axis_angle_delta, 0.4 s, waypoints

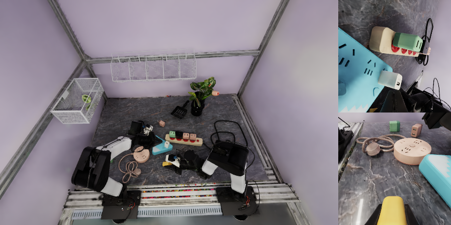R 164 62 34, 16 92 -35, 99 -17 0, 27. L 286 98 89, 17 -80 -58, 13 -57 81, 0. Camera -111 26 876, 62 1 -78, -3 -100 -3

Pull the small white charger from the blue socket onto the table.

right position: 1.0 -0.1 6.8; rotation: -0.80 0.53 -0.27 6.6; gripper: 5.2
left position: 0.4 -0.1 -2.7; rotation: 0.01 -0.88 0.47 1.1
